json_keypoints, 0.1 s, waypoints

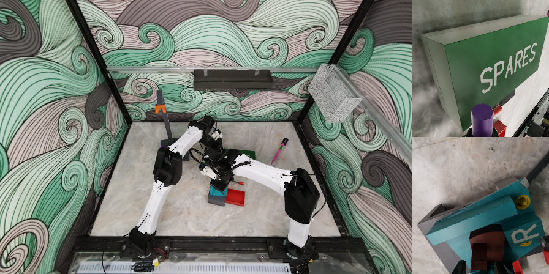R 236 -8 100, 6 8 -99, 83 -56 0, 25. L 425 -35 84, -15 -66 -74, -14 -72 68, 13. Camera -123 49 879, 64 1 -77, 0 -100 0
{"right": {"points": [228.7, -18.3, 219.1, 217.3, 4.6, 99.6, 254.9, -20.9, 99.8]}, "left": {"points": [442.9, 44.2, 172.3, 422.6, -47.2, 95.4, 427.2, -23.1, 72.8]}}

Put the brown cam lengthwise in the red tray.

{"right": {"points": [230.7, -13.8, 208.6, 220.1, 11.4, 89.5, 258.2, -14.5, 89.5]}, "left": {"points": [441.8, 43.0, 173.0, 423.1, -42.8, 90.7, 425.9, -28.3, 77.3]}}
